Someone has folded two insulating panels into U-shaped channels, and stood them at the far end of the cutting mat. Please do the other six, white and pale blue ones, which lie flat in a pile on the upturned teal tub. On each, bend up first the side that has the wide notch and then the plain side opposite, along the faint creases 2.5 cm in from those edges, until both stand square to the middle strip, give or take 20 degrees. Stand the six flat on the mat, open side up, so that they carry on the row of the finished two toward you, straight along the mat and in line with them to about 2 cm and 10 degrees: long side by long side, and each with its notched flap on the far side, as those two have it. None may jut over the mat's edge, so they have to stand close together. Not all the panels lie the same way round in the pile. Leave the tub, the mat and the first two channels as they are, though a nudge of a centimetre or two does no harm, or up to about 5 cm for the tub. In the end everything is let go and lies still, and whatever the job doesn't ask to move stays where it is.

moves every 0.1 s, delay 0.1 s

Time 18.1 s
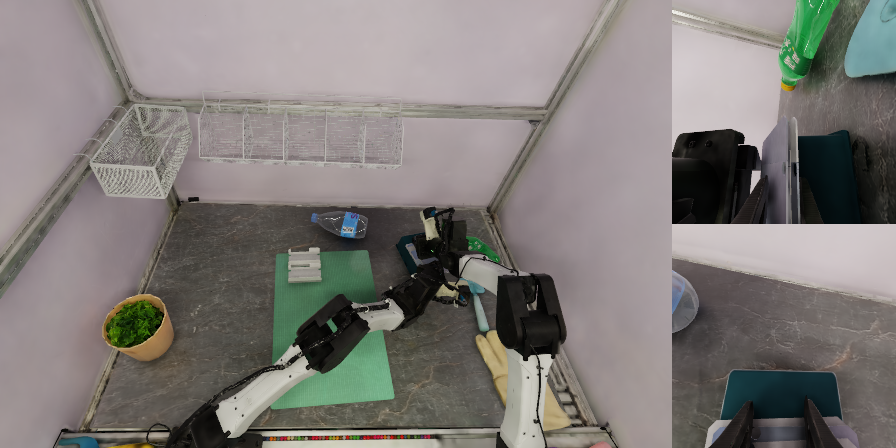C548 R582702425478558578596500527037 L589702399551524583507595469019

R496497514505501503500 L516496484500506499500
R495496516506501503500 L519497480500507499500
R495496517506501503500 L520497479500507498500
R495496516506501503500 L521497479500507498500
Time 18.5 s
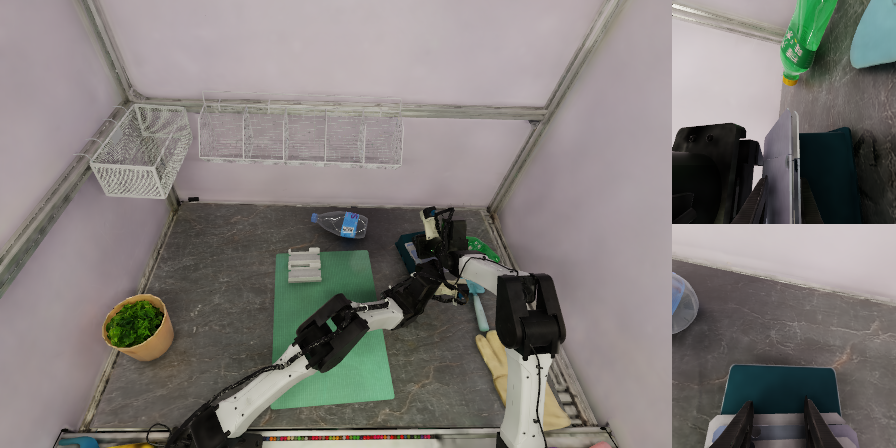C548 R582702426478558578596501527037 L588702400549524584507595469019

R495496514506501503500 L522497478500508498500
R495496513505501503500 L523497477500509498500
R495496513505501503500 L523497477500509498500
R495496513505501503500 L523497477500509498500
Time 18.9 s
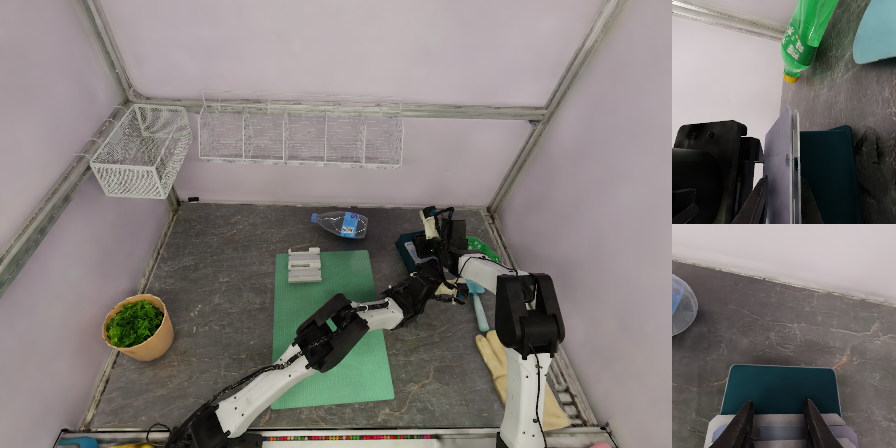C548 R582702427478558579596501526037 L588702400548524584507595470019

R496496511505501502500 L522497478500509498500
R496495508505501502500 L520497481500508498500
R497495506504500501500 L517497483500507498500
R498496504 L514497486500505498500
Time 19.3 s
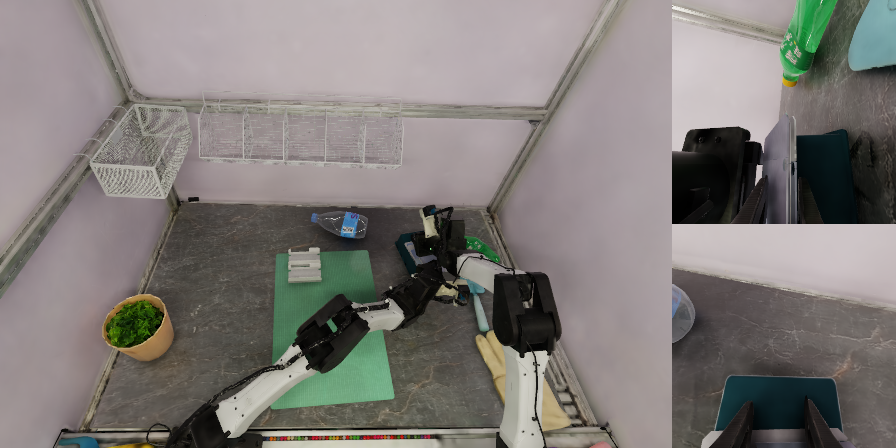C548 R582703429478555580597502525037 L590702398551524583506595469019

R499495503 L508497493500503498500
R499495502 L502498499
R499496502 L498498503
R500496502 L498499503
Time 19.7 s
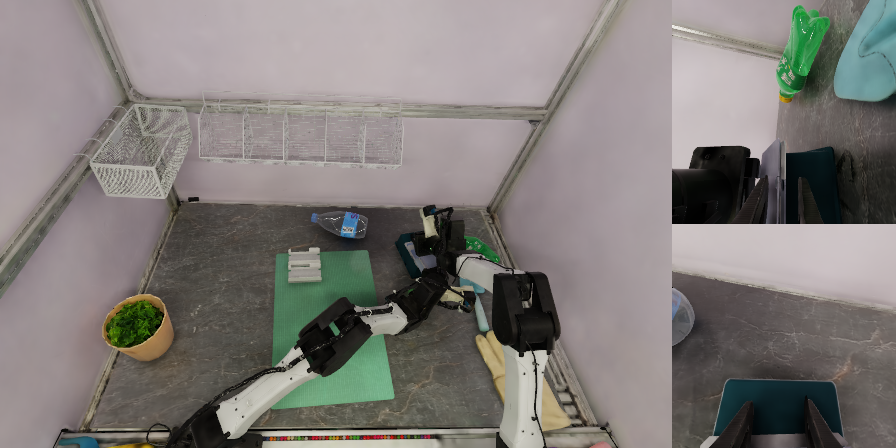C548 R582703429478554581597502525037 L593701395555523581506595469019

R500496502 L498499503
R500496501 L499500502
R500496501
R500496501
R500496501
R500496501
R500496501
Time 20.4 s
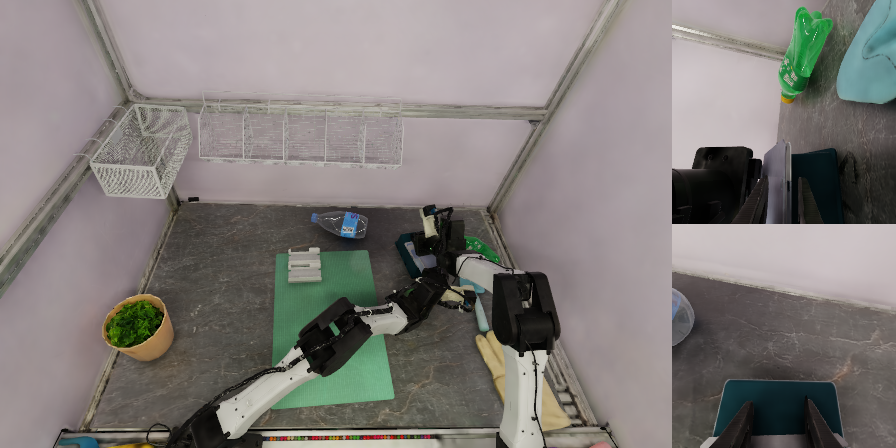C548 R582703429478554581597502525037 L593701395555522581507595469019

R500496501 L499502500
R500497501 L499502500
R500497501 L499502500
R500497501 L499502500
R500497501 L499503500
R499494502499500499500 L498502501
R499490503497500498500 L498502502
R498492506497500498500 L496502504
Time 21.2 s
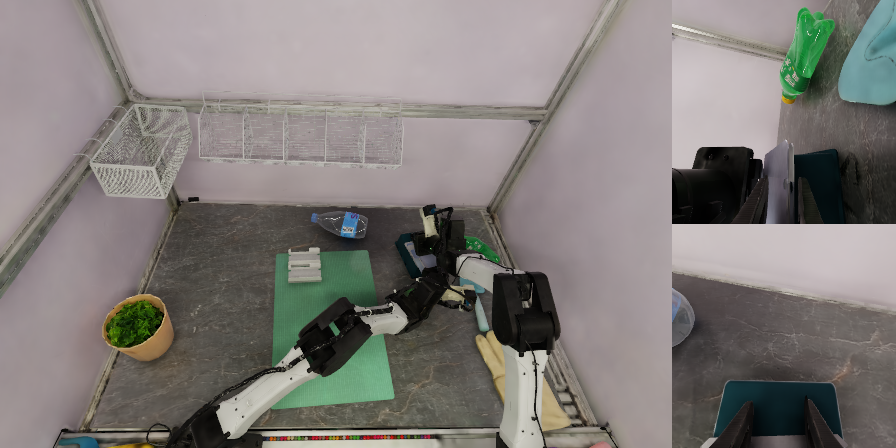C548 R582701430478554581597502525037 L593700395555522581507595469019

R498498507497500498500 L494502507500499501500
R497509505496500498500 L492502509
R497515503495499498500 L491502509500498501500
R496514503496499499500 L492502508
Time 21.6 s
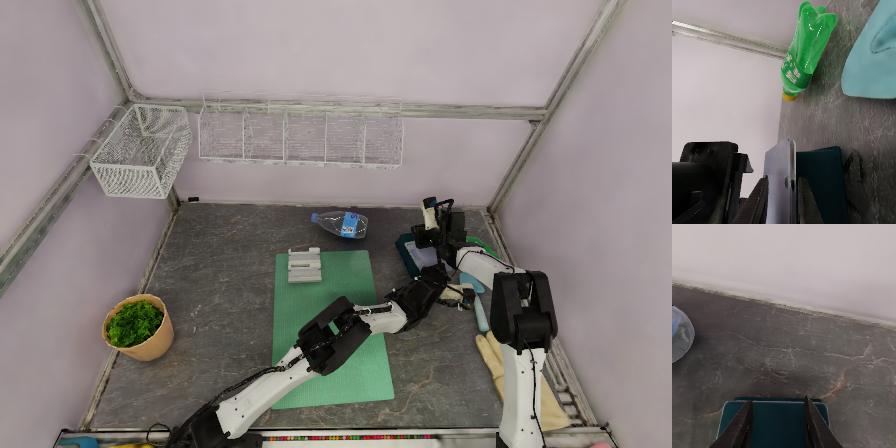C548 R582700434479555581597501525037 L592700397554522581507595469019

R496508501 L494502505
R496503500 L494502505
R496501499 L493502507500499501500
R496500499 L493502507
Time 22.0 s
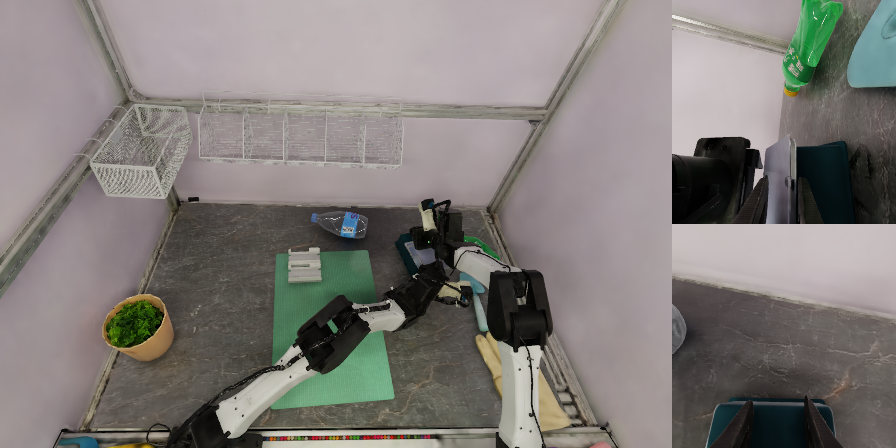C548 R582702434479556580597501525037 L591700398553522582508595469019

R496500499 L494502506
R496500499 L496502503
R496501498 L498502501
R497502498 L498503500
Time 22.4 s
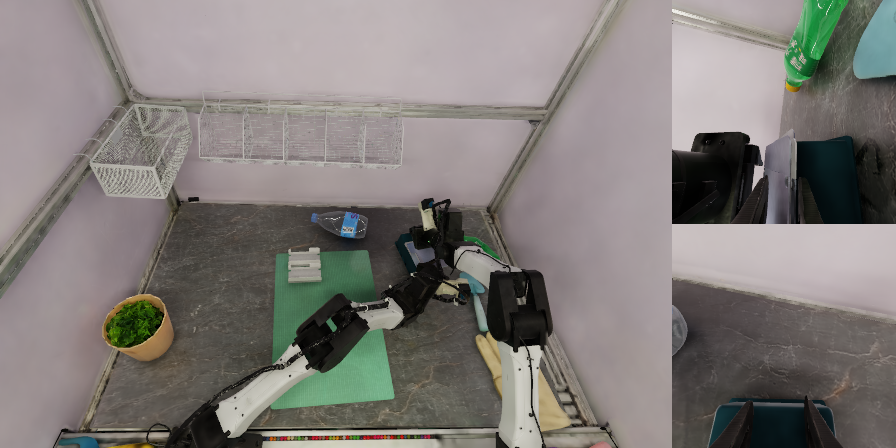C548 R581701434478556580597502525037 L590700399552522582508595469019

R499502499 L498502500
L499502500
L499502500
L499502500
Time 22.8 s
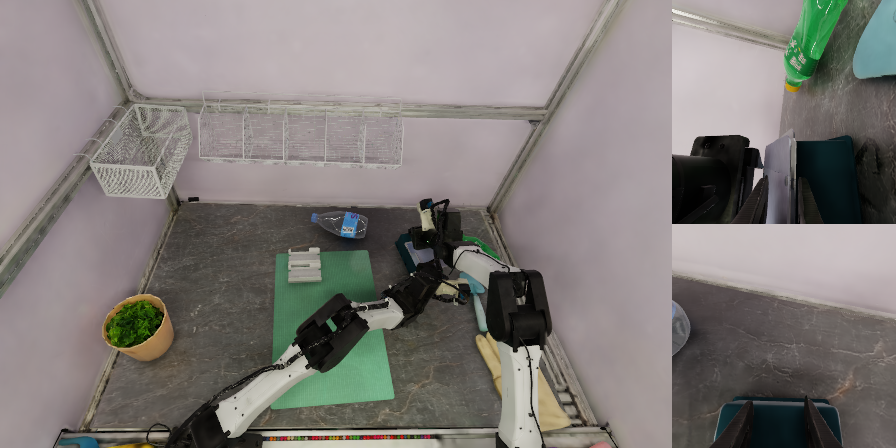C548 R581702434478557579597501526037 L590701399552522582508595469019

L499502500
hold
hold
hold
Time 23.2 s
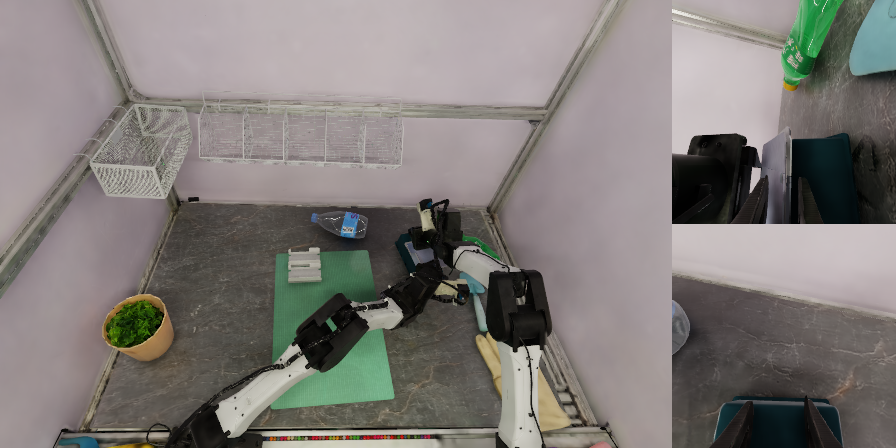C548 R581702434478557579597501526037 L589701399552523582507595469019

hold
R502501499
R503504498
R504504494500501499500
R504504490
R505504486
R506501484499500499500
R506501481
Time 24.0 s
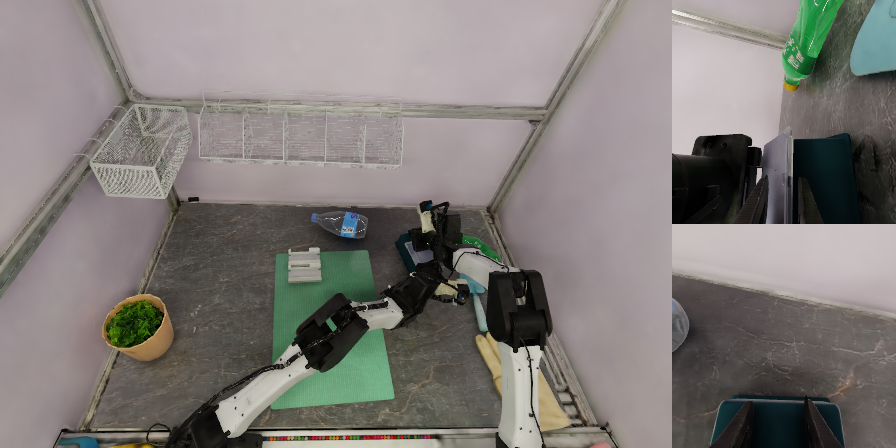C548 R581703433478555580597501526037 L589701399552523582507595469019

R506502480496500499500
R505502482497500499500
R505501483497500499500
R505501483497500499500
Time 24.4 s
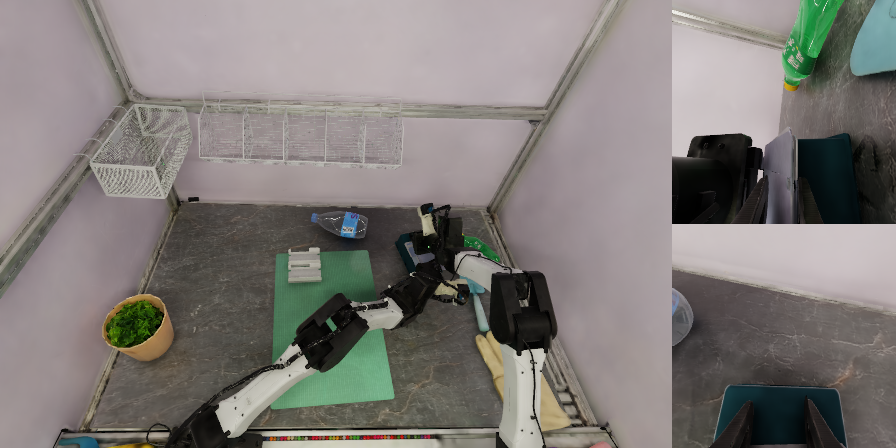C548 R581703430478556580597500526037 L589701399552523582507595469019

R506500482497500499500
R506500482496500499500
R506500484496500499500
R506500487497501499500
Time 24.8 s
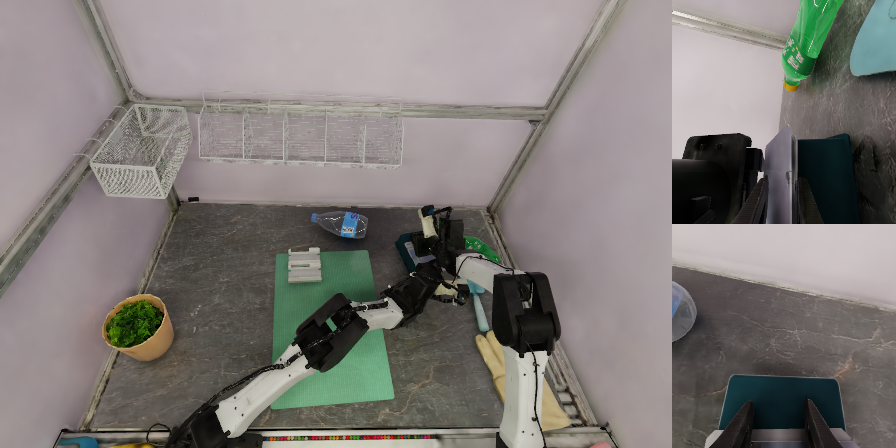C548 R581703428478556580596500526037 L590701399552523582507595469019

R506500488497501500500
R506500488497501500500
R505500489497501500500
R505500489497501500500
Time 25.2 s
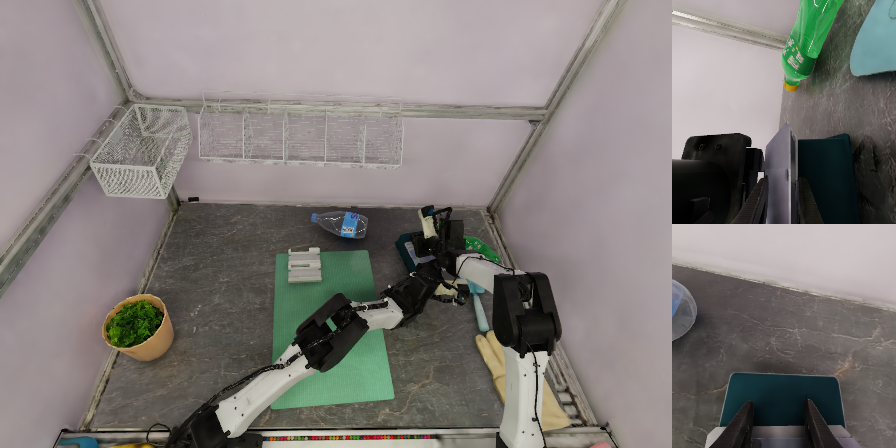C548 R581703427478556580596500526037 L590701399552523582507595469019

R505501491
R504501494
R503501496
R502501498
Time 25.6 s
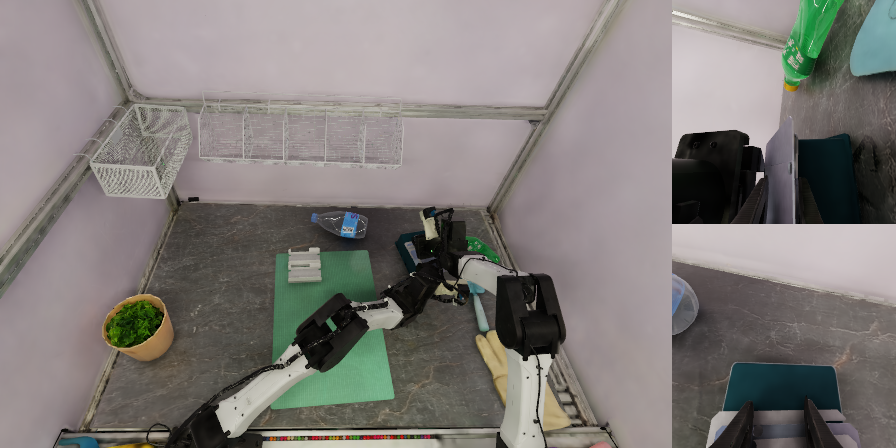C548 R582702425479558579597500526037 L590701399552523582507595469019

R501501499
hold
hold
R497491510501500500500 L500500500500499500529
